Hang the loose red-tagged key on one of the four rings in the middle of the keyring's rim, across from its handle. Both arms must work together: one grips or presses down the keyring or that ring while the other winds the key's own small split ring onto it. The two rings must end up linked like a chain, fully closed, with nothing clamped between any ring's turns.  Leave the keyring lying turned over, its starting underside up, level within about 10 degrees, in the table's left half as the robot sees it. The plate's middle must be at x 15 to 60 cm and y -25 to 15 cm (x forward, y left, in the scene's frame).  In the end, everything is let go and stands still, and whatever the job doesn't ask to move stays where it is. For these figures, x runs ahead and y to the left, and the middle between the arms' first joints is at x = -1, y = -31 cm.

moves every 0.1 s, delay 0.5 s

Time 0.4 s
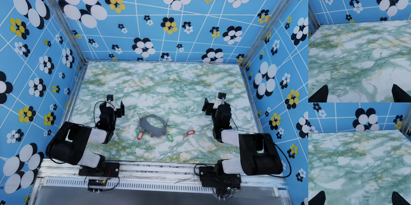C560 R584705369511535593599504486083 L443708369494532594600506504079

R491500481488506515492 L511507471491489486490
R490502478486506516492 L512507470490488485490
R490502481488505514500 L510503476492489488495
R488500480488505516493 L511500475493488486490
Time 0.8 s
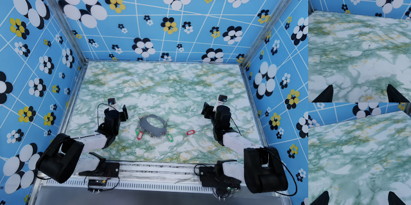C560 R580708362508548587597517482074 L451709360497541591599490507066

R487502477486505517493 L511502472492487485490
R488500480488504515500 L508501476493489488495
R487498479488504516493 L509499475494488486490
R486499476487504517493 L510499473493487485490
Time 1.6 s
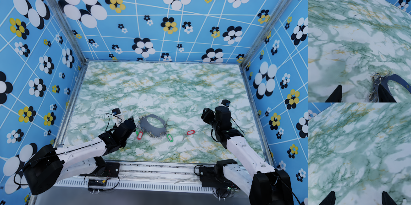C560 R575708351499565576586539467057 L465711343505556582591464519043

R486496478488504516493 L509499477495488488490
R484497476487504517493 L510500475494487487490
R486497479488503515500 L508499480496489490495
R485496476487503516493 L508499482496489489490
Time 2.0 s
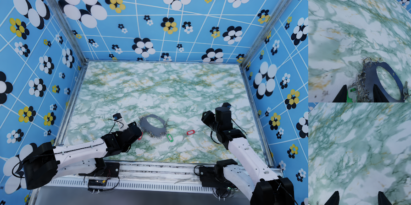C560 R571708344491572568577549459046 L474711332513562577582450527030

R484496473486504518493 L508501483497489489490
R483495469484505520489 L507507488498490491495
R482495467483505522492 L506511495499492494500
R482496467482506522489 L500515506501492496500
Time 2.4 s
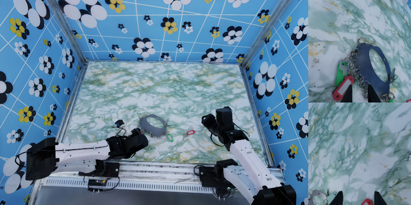C560 R568708339483576563568555452040 L480711324518566573574442534020

R481496466482506523493 L499519511502495498500
R483499468482506521490 L496515510502496500500
R483503470483505520493 L495508508502497501500
R485513476485504515500 L498501504
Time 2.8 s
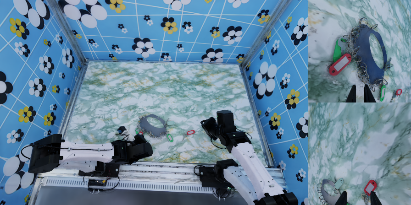C560 R563708332471579555556560443026 L484714319521569570565437543011

R488521481487503511500 L495501503502500502500
R491521487490502507500 L493502503502500504500
R492515494495501505500 L492502502501499504500
R492511499498499504500 L493502502501499504500
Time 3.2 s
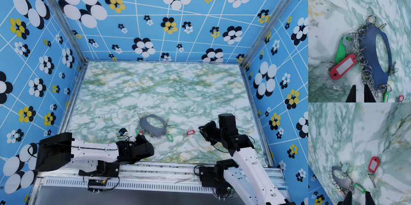C560 R557706325456576548538564433013 L486719321521568570560435545011

R493511500498499503500 L493501501501499504500
R494511500 L494501501501499504500
R494510499 L494501501501500503500
R494510499 L496500501
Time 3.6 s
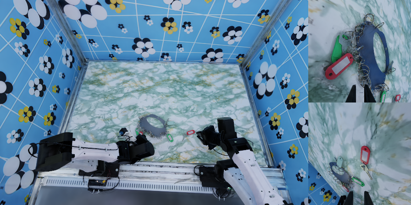C560 R555712322452577543532560427013 L486718321521567571560434545011

R495510499 L497500501
R496508498
R497505498
R497503498
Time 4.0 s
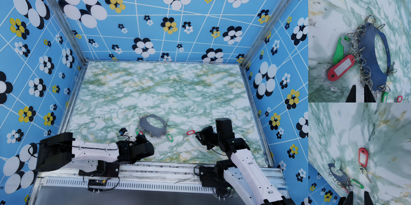C560 R554715322451576542531560426013 L485719321519568571562435545011

R498503497
R498504496
R498504495
R499504496
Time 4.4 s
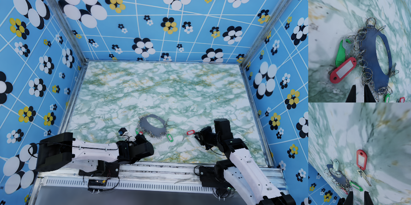C560 R554716323451576543530561427013 L484719322519568571562436545011

R499502497
R500501498
hold
hold
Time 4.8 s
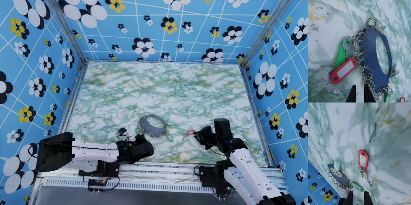C560 R553716323450576542531561427013 L484719322519567571562436545011

R496505500 L504505504
R493510502 L507509509
R493509503 L507509508
R495507507 L510510507
R495503511504502500500 L513508505
R495504511504502499500 L513510506
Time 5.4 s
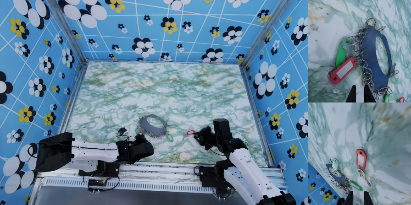C560 R553717322450576541531560426013 L484719322519567572562435545011

R497503510504502499500 L512508504
R497502510504503499500 L511505501499502497500
R497502510504503499500 L510503499498502497500
R496504510503502499500 L508503498498502498500
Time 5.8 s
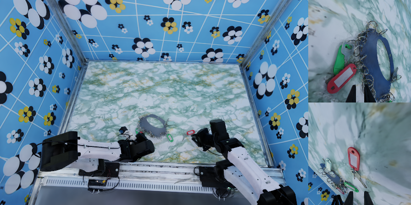C560 R550721322449577538532558425013 L485722325516567573563436545011

R497505510503502499500 L507504497498502499500
R498503509503502500500 L507504497498502499500
R499499508504502500500 L506503497498502498500
R500496508504502500500 L506501498498502498500
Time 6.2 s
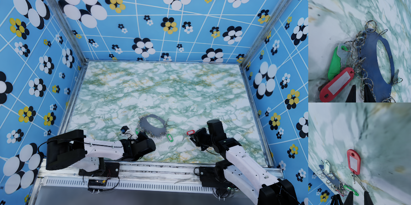C560 R548723322449577538532558425013 L486723326517566573562435544011

R500496507504502500500 L505500499
R501497506503502499500 L503500499
R501497506503501499500
R501498505
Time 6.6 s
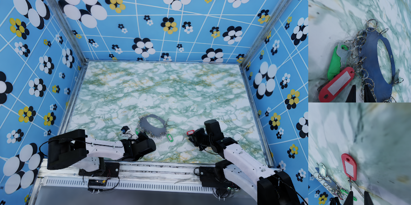C560 R547725323450578538532557424013 L486724326517567572562436545011

R501498504
R500498503
R500498502
hold
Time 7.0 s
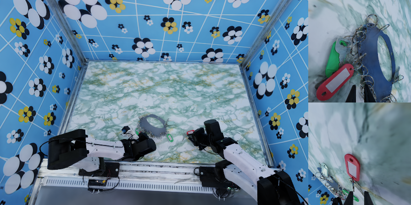C560 R547725324450577539531558425013 L487724326519568571562436545011

hold
hold
hold
hold
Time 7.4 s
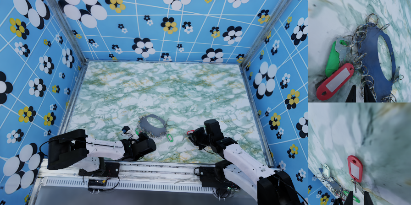C560 R548725324450577540531559425013 L487724326519568571562436545011

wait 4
R498500502 L500502502
R497502504 L500504504
R497503503 L501504504
R495502505 L501504506
R494502505 L502505506
R494501505 L501504505
R496499504 L501503503
R497498503 L501501502
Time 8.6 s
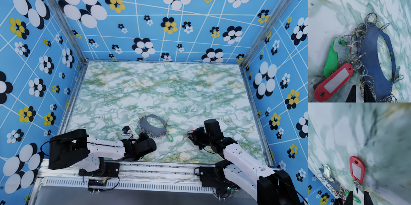C560 R547725325451577540532559425013 L488724326518567572563436544011

R498499502
R498499502 L499502501
R498499501 L499502500
L498502500
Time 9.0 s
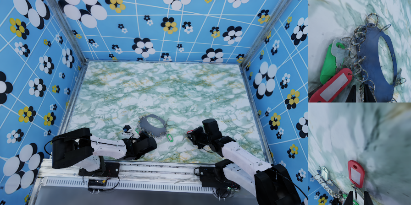C560 R547726326451577540533559426013 L488725328518567572562436544011

L498502500
L498502500
L498502499
L498502499
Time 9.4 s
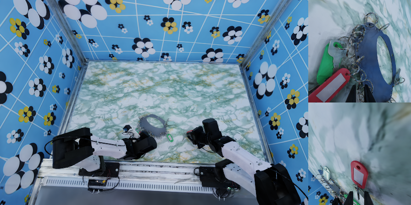C560 R546726326450577540532559426013 L489725328519567572562435544011

L497502499
L498501499
hold
hold
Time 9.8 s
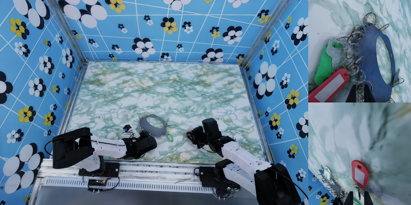C560 R546726326450577540531559426013 L489725328519567572562435544011

hold
R500501500500500500495 L500500500500500500495
R500501500500500500495 L500500500500499500495
R500500500500500500495 L500500500500500500495
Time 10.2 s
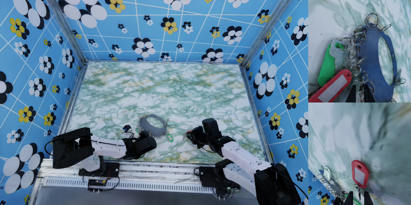C560 R546726326450577540531559426013 L488726328519567571562435545011

R500500500500500500495
hold
hold
hold
L500500500500500500505
